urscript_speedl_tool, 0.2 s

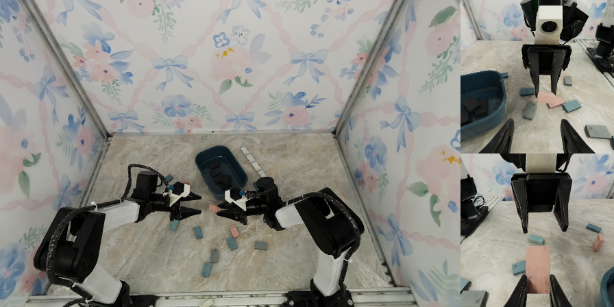R -33 796 390, -98 21 -1, -1 1 100, 23. L -113 773 399, 97 25 6, 7 0 -100, 47. Camera 907, 0 78 63, 100 0 0

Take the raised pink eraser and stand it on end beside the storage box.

speedl(in_tool([-0.002, -0.001, 0.001, 0.00, 0.00, 0.00]), a=5) # right
rq_move(221) # right
speedl(in_tool([-0.001, 0.009, 0.017, -0.05, 0.04, 0.02]), a=5) # left
rq_move(121) # left
